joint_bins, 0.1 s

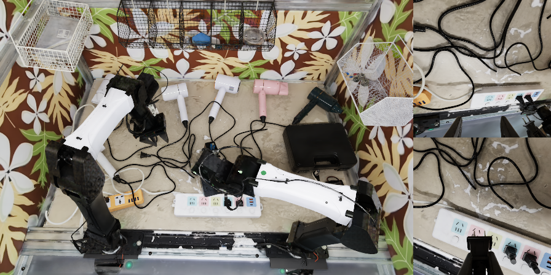R joints 66 81 68 -55 11 47, 160 -22 162, 31 25 -91, 31 -94 -16, 16. L joints -19 104 99 -87 19 -31, 295 150 182, -14 -29 -95, 22 -94 26, 41. Camera -119 -17 898, 52 2 -86, 2 -100 -1

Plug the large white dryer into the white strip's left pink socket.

128 132 132 124 127 132 0 130 126 124 131 125 115 113
